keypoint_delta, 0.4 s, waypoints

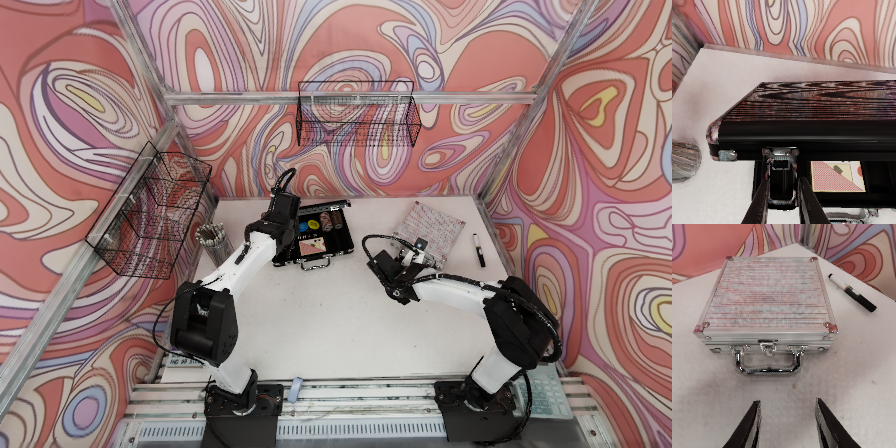R 244 774 471, 50 51 70, 82 -2 -57, 40. L -178 697 574, -22 67 71, 97 7 23, 21. Camera 892, 0 77 64, 100 0 0

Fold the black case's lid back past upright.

R500500500496500503504500497 L480454577503502499512506501
